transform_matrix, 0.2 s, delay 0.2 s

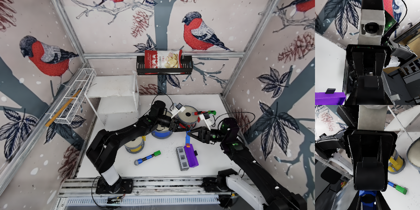R 193 -110 280, 14 99 -8, 67 -16 -72, 21. L 213 -96 293, -34 -93 -10, -64 15 76, 28. Camera -124 59 879, 65 -1 -76, -1 -100 0
right matrix: 0.726 0.672 0.145 0.193 -0.052 -0.156 0.986 -0.110 0.686 -0.724 -0.078 0.280; gripper: 0.021
left matrix: 0.691 -0.636 -0.344 0.213 -0.323 0.154 -0.934 -0.096 0.647 0.756 -0.099 0.293; gripper: 0.028

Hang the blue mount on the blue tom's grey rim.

right matrix: 0.725 0.672 0.149 0.193 -0.056 -0.159 0.986 -0.111 0.686 -0.723 -0.078 0.280; gripper: 0.000
left matrix: 0.691 -0.643 -0.330 0.218 -0.306 0.153 -0.940 -0.100 0.655 0.750 -0.091 0.298; gripper: 0.000
